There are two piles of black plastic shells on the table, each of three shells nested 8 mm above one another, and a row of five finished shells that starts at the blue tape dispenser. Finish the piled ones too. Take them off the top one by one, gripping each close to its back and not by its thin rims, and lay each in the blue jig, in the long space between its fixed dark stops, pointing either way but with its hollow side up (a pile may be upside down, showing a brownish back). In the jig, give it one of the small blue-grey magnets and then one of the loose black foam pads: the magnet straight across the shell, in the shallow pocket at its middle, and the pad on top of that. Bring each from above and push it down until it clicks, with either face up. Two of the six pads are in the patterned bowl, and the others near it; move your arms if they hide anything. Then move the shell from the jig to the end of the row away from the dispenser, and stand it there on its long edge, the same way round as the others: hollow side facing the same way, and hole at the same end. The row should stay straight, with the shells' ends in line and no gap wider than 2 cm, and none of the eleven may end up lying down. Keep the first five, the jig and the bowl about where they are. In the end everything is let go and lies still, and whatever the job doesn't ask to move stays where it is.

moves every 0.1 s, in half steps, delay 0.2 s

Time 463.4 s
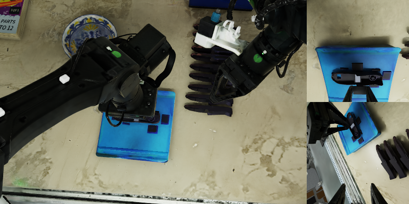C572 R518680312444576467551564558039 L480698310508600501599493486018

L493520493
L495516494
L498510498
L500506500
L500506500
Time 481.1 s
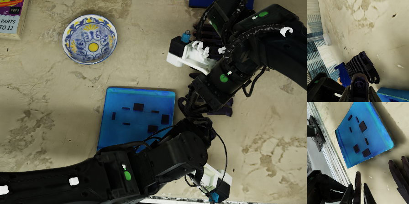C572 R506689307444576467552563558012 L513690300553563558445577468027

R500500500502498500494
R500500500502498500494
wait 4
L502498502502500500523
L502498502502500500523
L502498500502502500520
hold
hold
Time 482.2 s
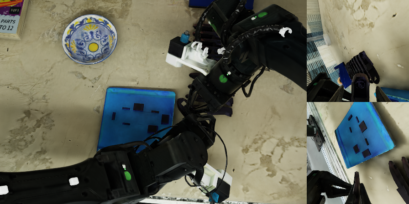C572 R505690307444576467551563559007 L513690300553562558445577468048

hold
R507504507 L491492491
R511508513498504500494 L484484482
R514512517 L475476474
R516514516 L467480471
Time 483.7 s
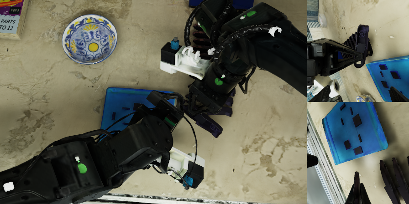C572 R507693308460587471545546576007 L492680304540569559457572445091

R513500507520480482494 L428514505471474507500
R511500507522478480494 L424510506470472505500
R515502507524476477494 L420512502466470505500
R515500509529472473494 L406510510460462506500
R515500511531470473494 L402506508458460506500
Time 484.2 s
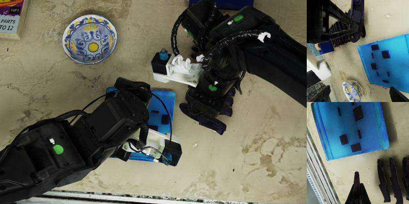C572 R508694308471593476539534586007 L480680307530578555465563431091

R515498513533470472494 L406508502458460504500
R518496514533470472494 L407512495456462504500
R518494516535470472494 L411516491454462507500
R518492516535470472494 L417516490452462505500
R516496516528478481494 L422518488450462505500
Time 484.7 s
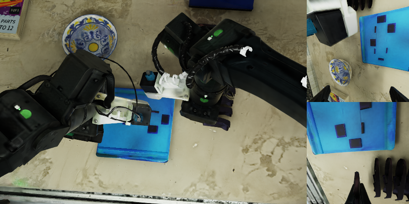C572 R509696307490599487524515596007 L463677313517587547487549414091

R514502517521488488494 L424522486450460505500
R514504517514496495494 L430520481450462505500
R510502515510500497494 L439518478452464503500
R505498514508500499494 L453518475458472502500
R505496512508502499494 L463516472462474502500
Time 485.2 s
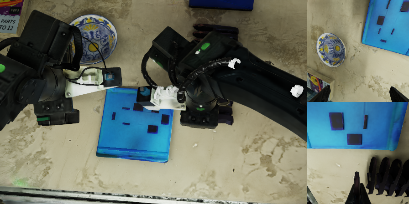C572 R511698308500600497513503599007 L449676318506595531510530405091

R507498509506502499494 L469516471464476502500
R507498507506502499494 L471514473466476501500
R507496507 L471514475468478501500
R507494507 L479514474472484503500
R507494507 L479514472470482501500
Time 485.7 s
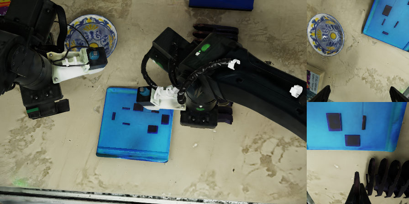C572 R511699308500600498512502599007 L443676319502598519524518405091

R505492508 L479514474468478501500
R505492506 L475514474466472501500
R502490504 L481514474468476501500
R500492502 L487514469472484501500
R500496500 L491512469476490500500
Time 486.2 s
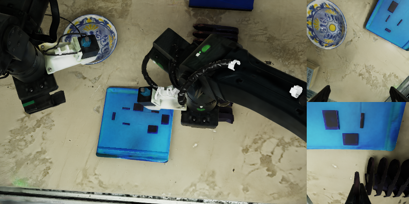C572 R511699309501600500512500599007 L439676320500599510536509407091

L493512471480492502500
L493512473482494502500
L493514475482494502500
L494512477484496502500
L496508484490498501500
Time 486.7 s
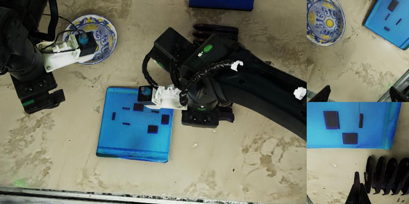C572 R511698309500600501512499599007 L439677318500600506538506408091

L497502490
L499500494
hold
hold
hold
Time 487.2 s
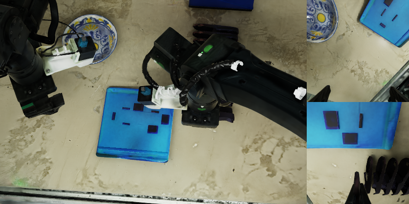C572 R511698309500600501512499599007 L438678316499600500540500408091

hold
R502516504
R505528506500502498494
R507536507
R505534510500502496494
R503534510
R501536506
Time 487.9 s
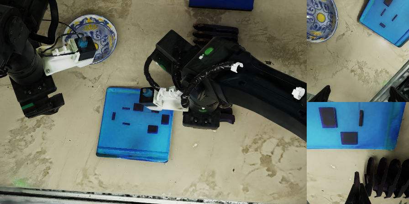C572 R512701309500600501513499599007 L438678316499600500540500408091

R504540504
R504536502495500494494
R504534504
R502534504
R504532502
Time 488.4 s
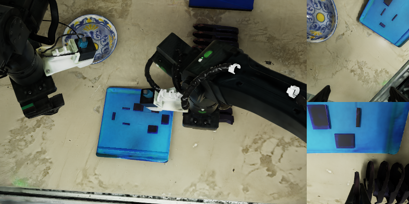C572 R512704309500600502513498599007 L438678316499600500540500408091

R504528500
R504524500
R504522502
R506522499
R506520499495500494494
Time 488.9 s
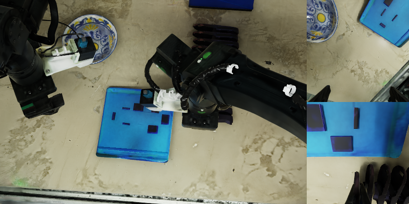C572 R512705310500600502513498599007 L438678316500600501540501408091

R506518499
R504510500
hold
hold
hold
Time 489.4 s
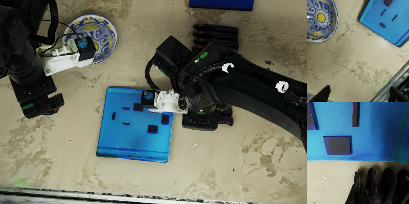C572 R512708310502600500514500599007 L438678316500600501540501408091

R500504500
R500512500
R500512500
R500510500
R498504500500500500514
R500502500500500502508
R500502500500500500506
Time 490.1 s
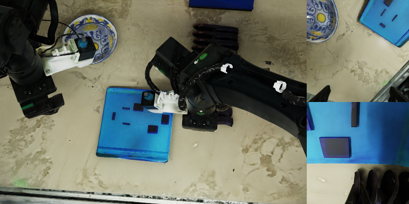C572 R512709310502600500514500599008 L438678316500600501540501408091

hold
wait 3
R494478503502500504500
R491458507505500506500
R493444507505500506500
R493432507505500506500
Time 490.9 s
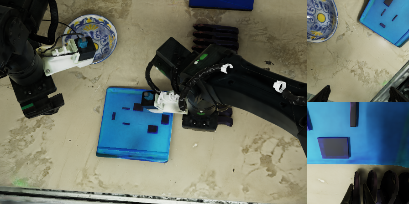C572 R512709310502600500514500599015 L438678316500600501540501408091

R494410503507500505500
R496394500504498504500
R514392497504500504540
R534400495504500502540
R563408486500500496540
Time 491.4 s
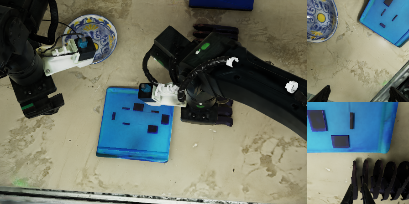C572 R511699312501600502514498599024 L438678316500600501540501408091

R581408486495500494538
R561428490498498496530
R537448488500496498511
R513468489
R503476492
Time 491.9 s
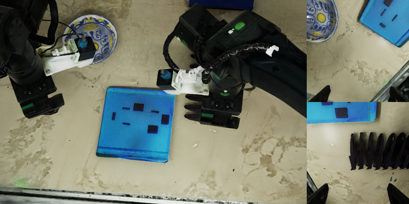C572 R521686311503600500516499599091 L438678316500600501540501408091

R500476496
R498476496
R498476498
R498482498
R498490498
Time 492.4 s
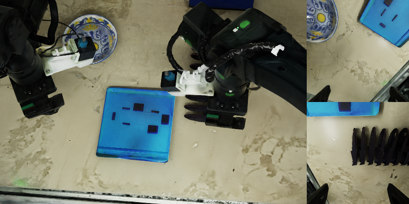C572 R523685310504600500514500599091 L438678316500600501540501408091

hold
hold
hold
hold
hold
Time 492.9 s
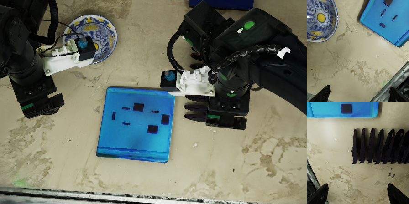C572 R522683310503600501513499599091 L438678316500600501540501408091

hold
hold
hold
hold
hold
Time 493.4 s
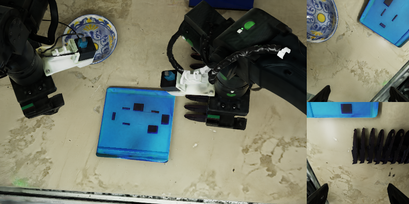C572 R522683310503600501513499599091 L438678316500600501540501408091

hold
hold
hold
hold
hold
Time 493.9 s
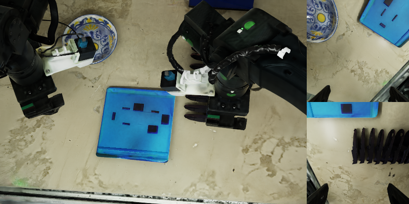C572 R522683310503600501513499599091 L438678316500600501540501408091

done
